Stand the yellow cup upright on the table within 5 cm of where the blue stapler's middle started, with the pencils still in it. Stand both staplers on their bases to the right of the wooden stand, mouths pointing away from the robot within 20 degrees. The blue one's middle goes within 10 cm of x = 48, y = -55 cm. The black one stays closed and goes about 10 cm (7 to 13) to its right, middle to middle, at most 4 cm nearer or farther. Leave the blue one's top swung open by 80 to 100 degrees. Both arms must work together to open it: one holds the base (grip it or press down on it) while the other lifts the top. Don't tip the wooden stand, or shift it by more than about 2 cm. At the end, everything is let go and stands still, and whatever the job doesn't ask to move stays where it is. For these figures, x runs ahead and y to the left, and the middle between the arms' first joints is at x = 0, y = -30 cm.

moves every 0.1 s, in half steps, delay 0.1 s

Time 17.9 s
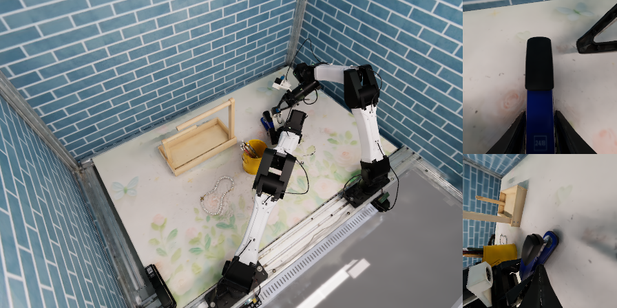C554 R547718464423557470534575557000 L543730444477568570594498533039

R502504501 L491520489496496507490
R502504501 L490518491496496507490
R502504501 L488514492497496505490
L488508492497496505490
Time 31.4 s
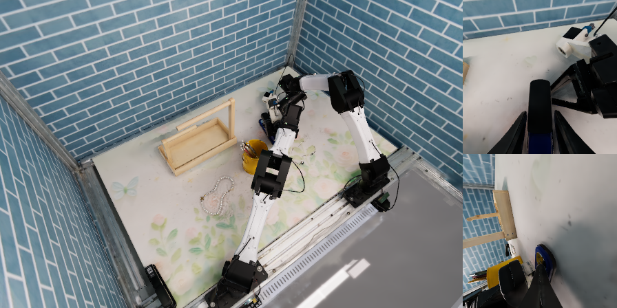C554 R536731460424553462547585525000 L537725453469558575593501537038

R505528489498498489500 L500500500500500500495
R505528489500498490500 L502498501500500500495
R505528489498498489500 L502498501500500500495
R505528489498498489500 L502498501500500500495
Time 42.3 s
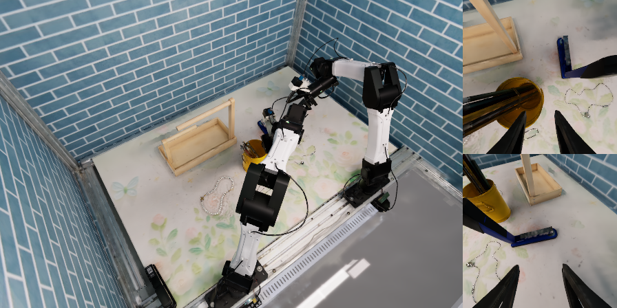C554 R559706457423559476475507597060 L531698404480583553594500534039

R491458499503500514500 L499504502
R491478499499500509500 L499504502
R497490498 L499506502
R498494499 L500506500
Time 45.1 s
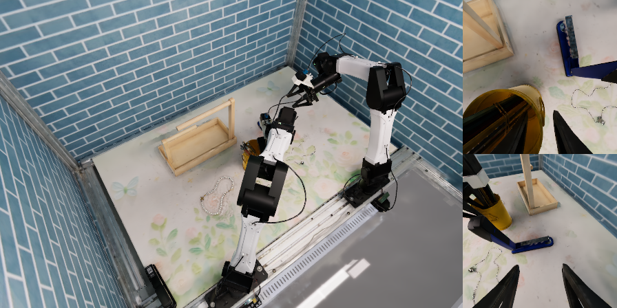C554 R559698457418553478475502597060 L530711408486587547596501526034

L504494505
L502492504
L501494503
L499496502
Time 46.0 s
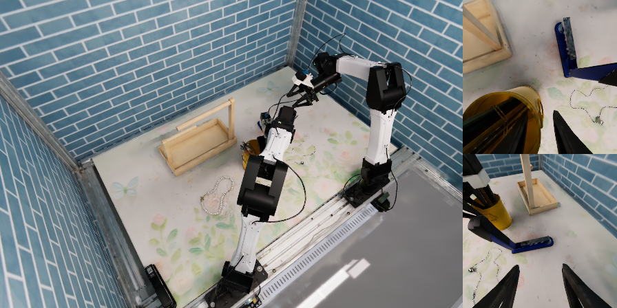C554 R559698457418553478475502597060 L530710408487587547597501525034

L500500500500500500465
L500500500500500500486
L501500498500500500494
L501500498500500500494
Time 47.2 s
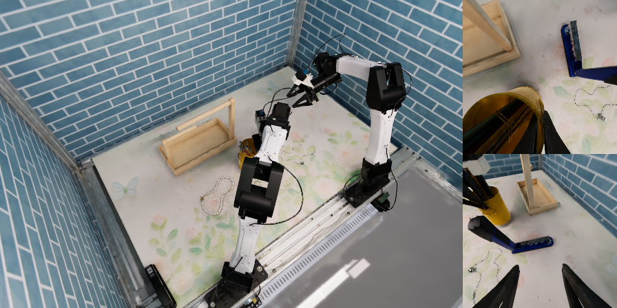C554 R559698457418553478475502597060 L524706406487589544596501527006

L423472460507504500494
L429476466510506500494
L430476467510506500494
L431474470512506501494
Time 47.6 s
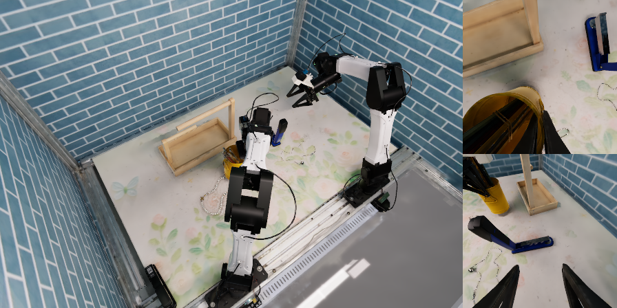C554 R559698457418553478475502597060 L509706398486590542596502528006

L430474472512506501494
L431474470512506501494
L429474469512506501494
L430474467512508501494
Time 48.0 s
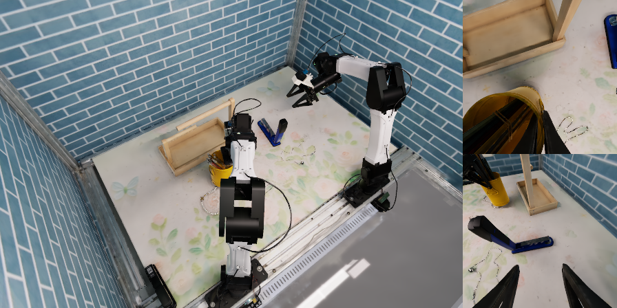C554 R559698457418553478475502597060 L497706392486589542596501529006

L432474469512508501494
L432474469513508502494
L435476468513508502494
L436476466513508502494
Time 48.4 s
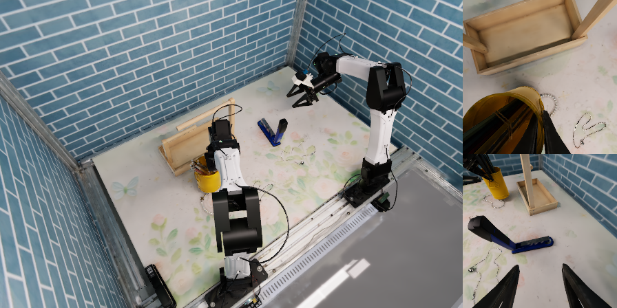C554 R559698457418553478475502597060 L484705385486589543596500529006

L436476466515510503494
L435478468515510503494
L435478468515510506494
L434478472515510506494
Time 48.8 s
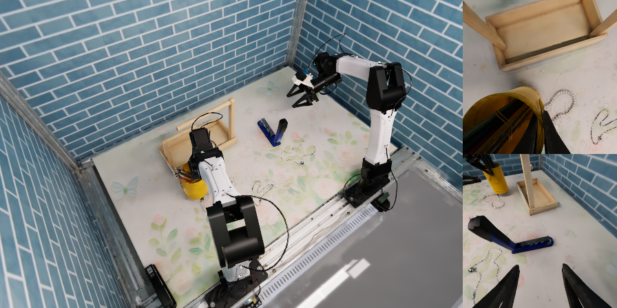C554 R559698457418553478475502597060 L471704378486588545595499530006

L435478475515512506494
L431478480515512506494
L431480485515512506494
L428482492514512505494
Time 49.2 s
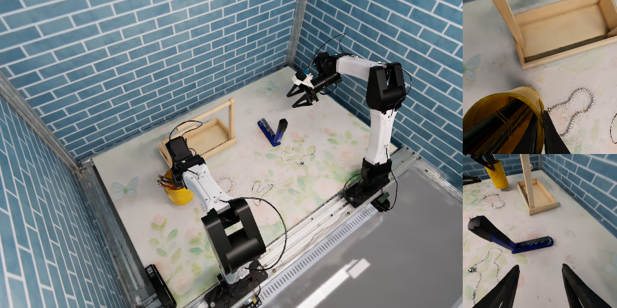C554 R559698457418553478475502597060 L460704373486587546595499531006

L427482501513514506494
L423484513509514504494
L421480521509514504494
L420478526508512503494
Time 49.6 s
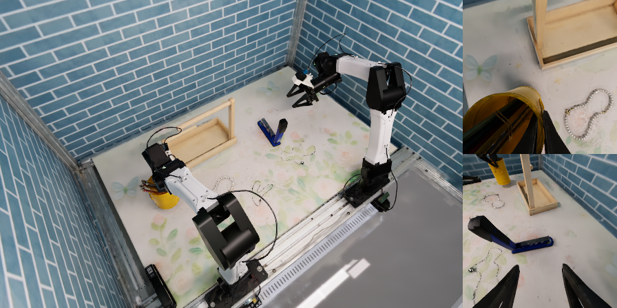C554 R559698457418553478475502597060 L445705369486587548595499530006

L421482524505512503494
L426486524502512501494
L428490524500510500494
L454490517503510499494
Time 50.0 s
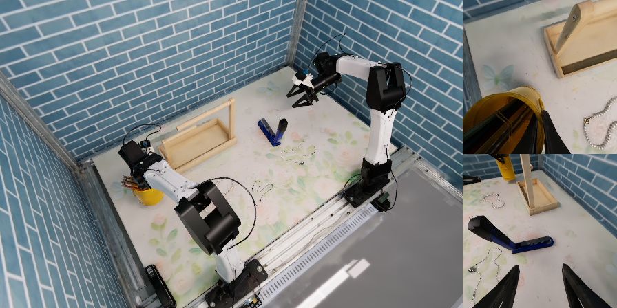C554 R559698457418553478475502597060 L432704372486587548596499528006

L463494516501508498494
L468496515501508498494
L462496520501508498494
L470496516503506499494
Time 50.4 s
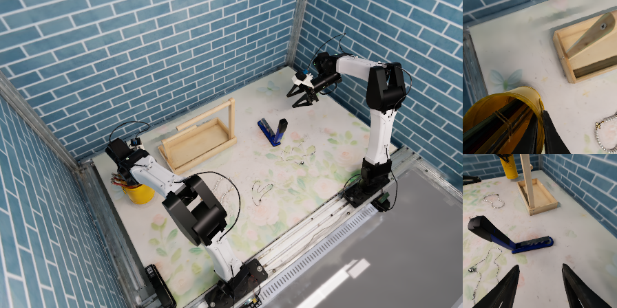C554 R559698457418553478475502597060 L423705374488588546596499527006

L483502510504506498494
L494506508504506498494
L497510512506506499494
L494508513506504499494
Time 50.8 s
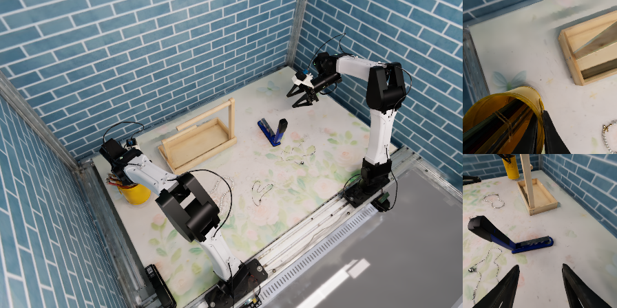C554 R559698457418553478475502597060 L419707374489589545597499526006

L493504514506504502494
L493504514508502503494
L493504514508502503494
L494506513508502503494
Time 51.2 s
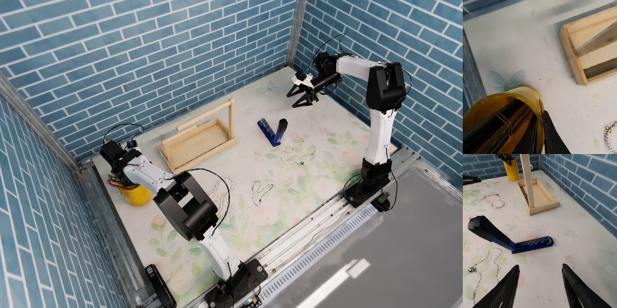C554 R559698457418553478475502597060 L419710375490589544597498525006

L498508511506502502494
L500508507507502500494
L502506508506502499494
L502504508506502499494
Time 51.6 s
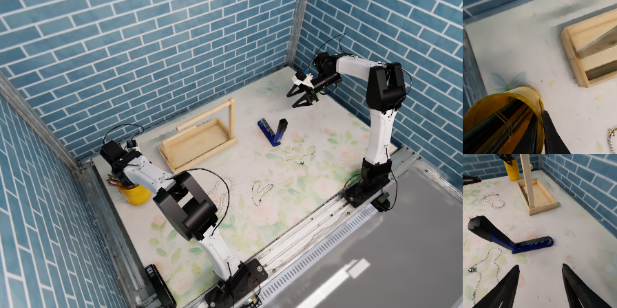C554 R559698457418553478475502597060 L418710375489589545597499525006

L502502508506504499494
L502500508507502500494
L500500507504502501494
L502500504
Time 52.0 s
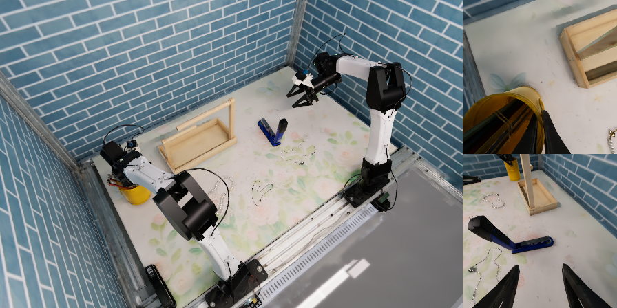C554 R559698457418553478475502597060 L418711376489588546597499525006

hold
hold
hold
hold
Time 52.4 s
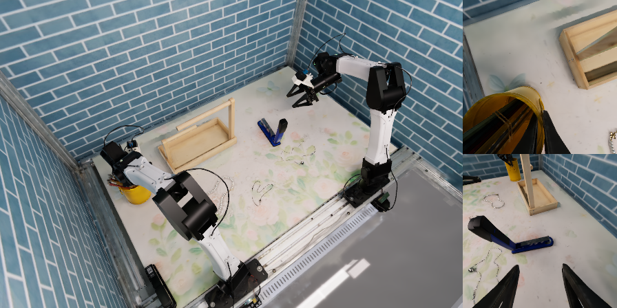C554 R559698457418553478475502597060 L418711376490588547597498525006

hold
L500498500500502500530
L500498500500500500530
L501498498500500500522
hold
L502500497
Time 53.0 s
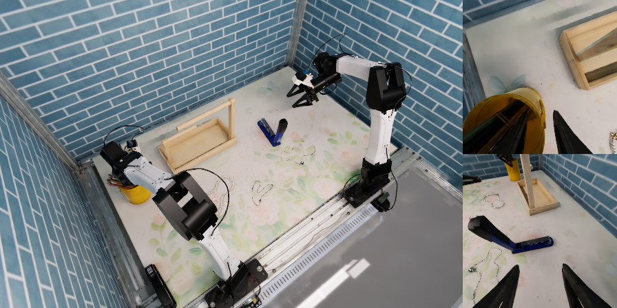C554 R559698457418553478475502597060 L418711376489587547597499524034

L502500497
L503480495
L504458493
L504430491
L500404493
L507402478503498502500
L519412462504496501500
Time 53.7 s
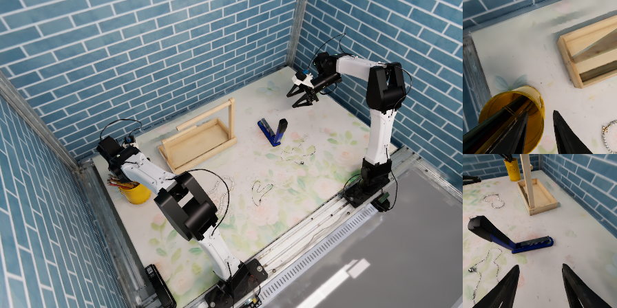C554 R559698457418553478475502597060 L417703376489588547597499524034

L534446439503494499500
L540476426506492499500
L546506418504490498500
L537512424507490500500
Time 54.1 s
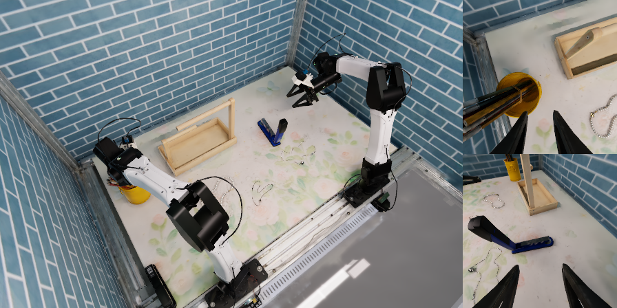C554 R559698457418553478475502597060 L422695366487587548596498528034

L526506433511490505500
L520502434513490509500
L518500435512490511500
L516502434512492511500
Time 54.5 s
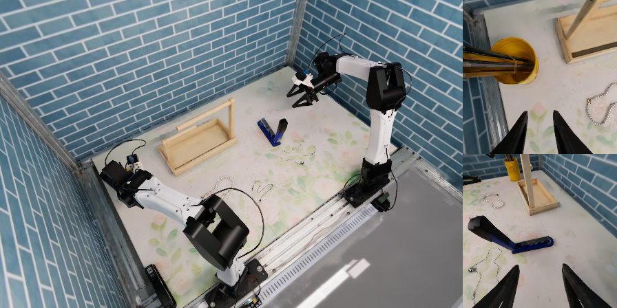C554 R559698457418553478475502597060 L429699353485586550594497534034

L513502434510494509500
L514504432512494508500
L514504430510494507500
L517506429510496507500
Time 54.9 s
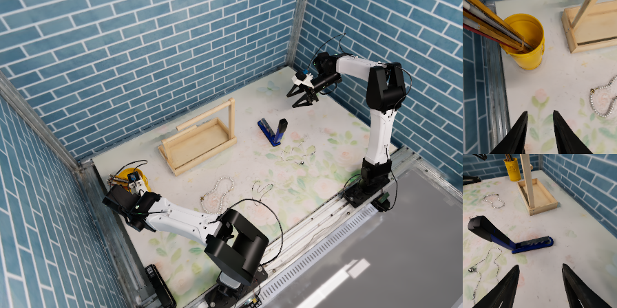C554 R559698457418553478475502597060 L431700341480583552592498540034

L517506429508496506507
L521506430508496506507
L524506429507496504507
L528508430507496504500
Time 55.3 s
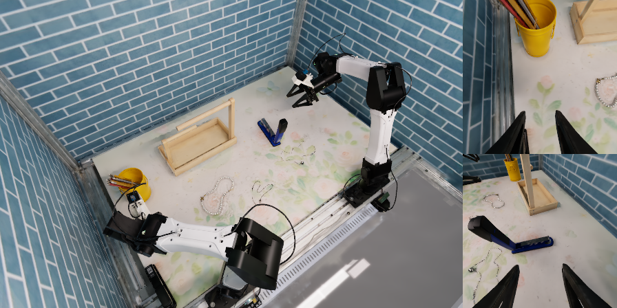C554 R559698457418553478475502597060 L434702326473580553588498547041

L533510430505496503505
L538514429504496501500
L540514430506496499505
L541514431506496499500
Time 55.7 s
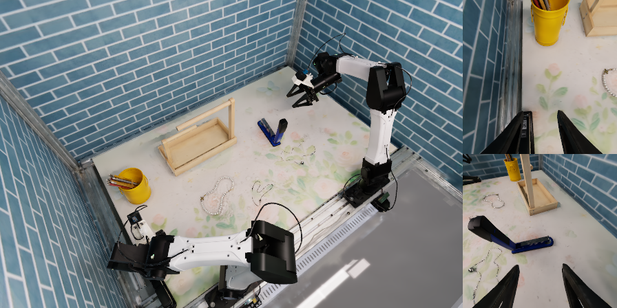C554 R559698457418553478475502597060 L437703313466578553584501553047

L544518435506498499506
L547518438507498500500
L546520439507500500505
L546520442507502500500
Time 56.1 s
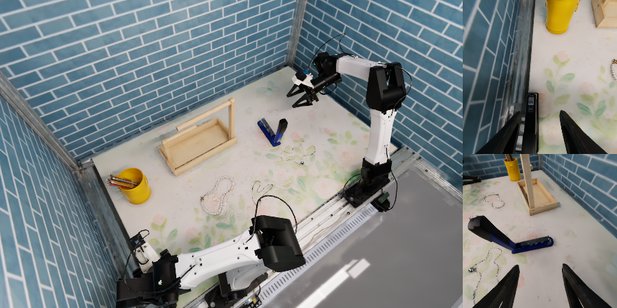C554 R559698457418553478475502597060 L441706299461577550580501561053

L544522445510506500500
L546526446510508500500
L537520474511512498500
L534514482510514500500
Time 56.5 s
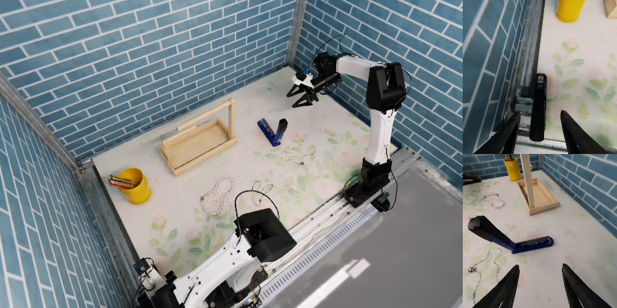C554 R559698457418553478475502597060 L445709285457576549576502565055

L527510485509514501500
L527510475510508500500
L517502485509508501500
L513498492509510501500
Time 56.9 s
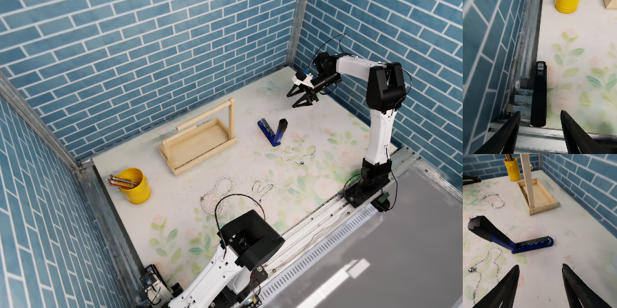C554 R559698457418553478475502597060 L449713280458575551578501563055

L512496493509508501500
L511498491510504500500
L512498493510504500500
L511496495510504500500
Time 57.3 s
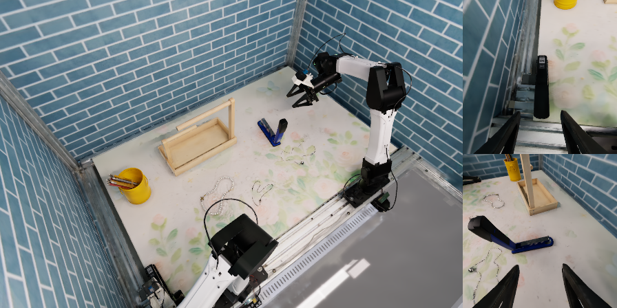C554 R559698457418553478475502597060 L450714276458575552579502561055

L511496498511504498500
L511496498511504498500
L510496500511504498500
L509494504511502498500
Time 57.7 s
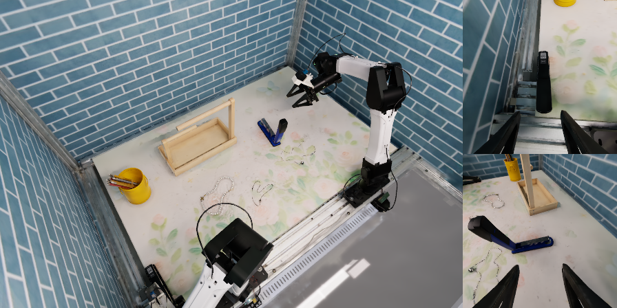C554 R559698457418553478475502597060 L451715274458574553580503560055

L509492508511502495500
L507490512511502495500
L505490513511500495500
L505492513511500495500
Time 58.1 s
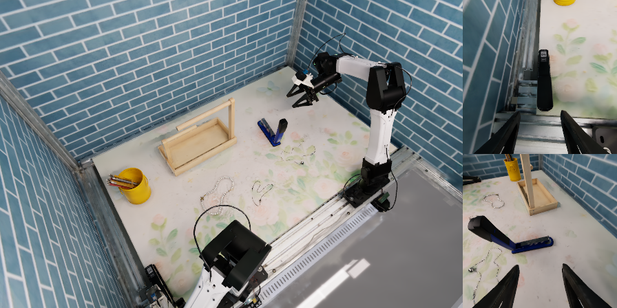C554 R559698457418553478475502597060 L451715273458574553581504559055

L507492514512500493500
L505492513511500495500
L503494509509500497500
L503496507
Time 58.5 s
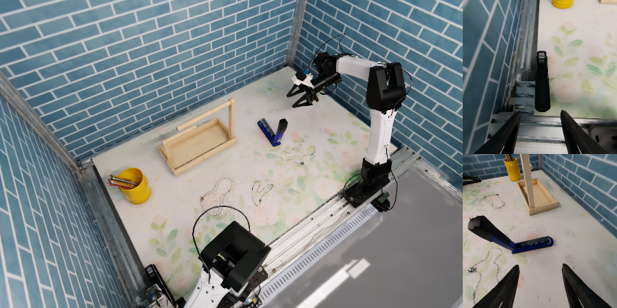C554 R559698457418553478475502597060 L451715273459573555581501559055

L501498503
hold
hold
hold
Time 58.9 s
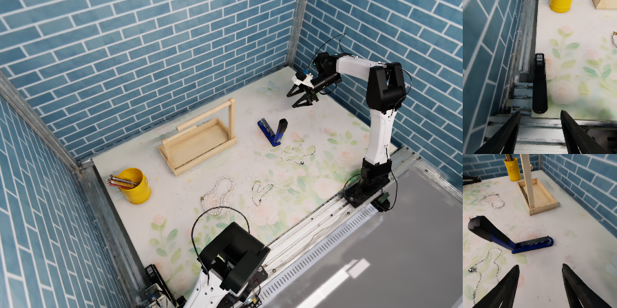C554 R559698457418553478475502597060 L452714275460572557581498559055

hold
L495516504
L492530509
L486552517
L484566523
L484552516
L482546509496496502500
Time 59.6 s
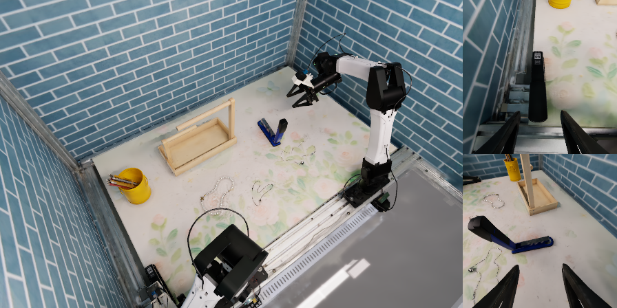C554 R559698457418553478475502597060 L451720277461571558581497558055

L479542505495496504500
L485544512
L487536508
L489530505
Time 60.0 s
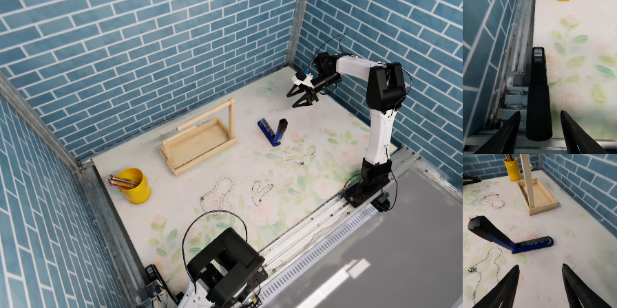C554 R559698457418553478475502597060 L449726279461572558581498558055

L489526505
L492528509
L493526510
L493526510
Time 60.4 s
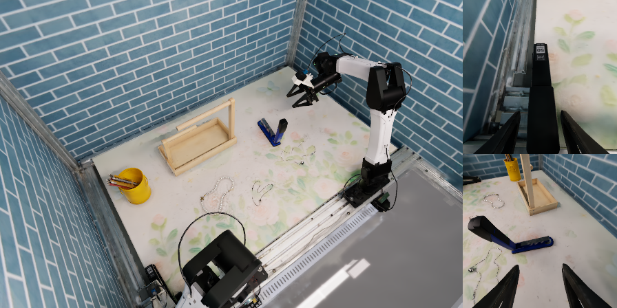C554 R559698457418553478475502597060 L448729279460572557581499558055

L493524510
L496520509
L497516508
L499512504
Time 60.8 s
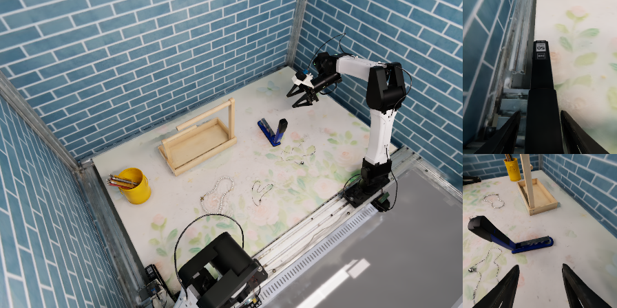C554 R559698457418553478475502597060 L447731280460572556581500559055

L501510506
L503508507
L503508507
L503508507
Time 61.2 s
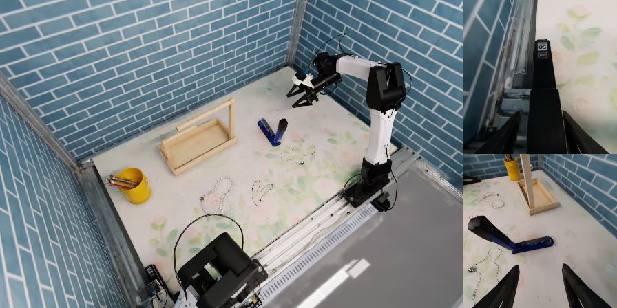C554 R559698457418553478475502597060 L446732280459572556581500559055

L503506507
L499504504
hold
hold
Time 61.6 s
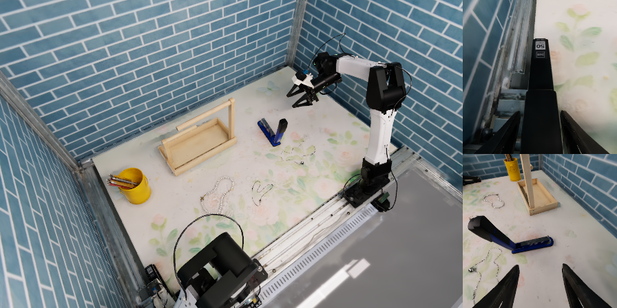C554 R559698457418553478475502597060 L447733281459572556581499559055

hold
hold
hold
L502500501501500498460
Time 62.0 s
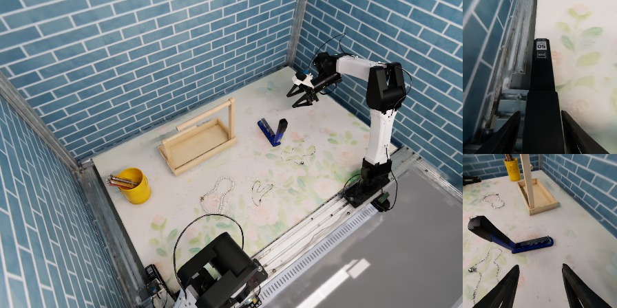C554 R559698457418553478475502597060 L447733281459572556580499559055

L502500501501500498460
L502500501500500500462
L500500500500500500464
L500500500500500500464
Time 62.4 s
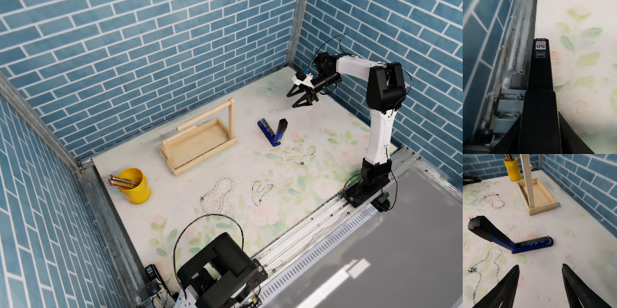C554 R559698457418553478475502597060 L447733281459572556580499559036

L501500498498500499464
R498498492 L500478500
R498496482500498500500 L501456498
R499494470500496500500 L500446524500506500490
R499490466502494501500 L496442545499514502490
R496486456502494501500 L498454571501520503490
